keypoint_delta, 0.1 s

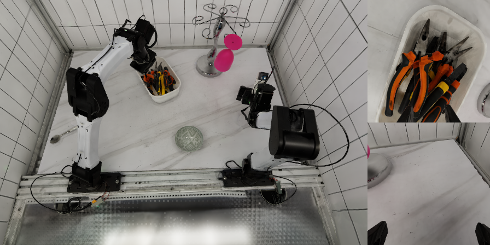R 317 747 567, 15 42 89, 98 4 -18, 94. L -156 699 649, 6 94 34, 57 -32 76, 31. Camera 845, 1 88 47, 100 -1 0

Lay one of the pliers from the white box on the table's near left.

L502504497494506488499500493
